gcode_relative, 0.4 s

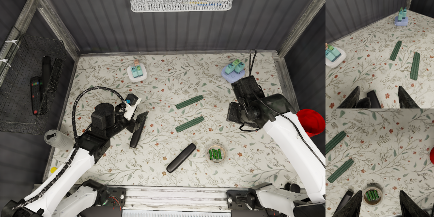R 283 -243 191, 33 -9 -94, -26 -97 0, 55. L 317 138 184, 69 -55 -47, -65 -76 -7, 53. Camera -1 -3 868, 42 7 -90, 2 -100 -6

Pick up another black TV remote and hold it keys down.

T1 G91 G1 X0.0 Y0.0 Z0.0 A0.0 B0.0 C0.0 S55.5
T2 G91 G1 X-12.2 Y-22.5 Z-14.1 A-1.2 B0.0 C-1.7 S53.7
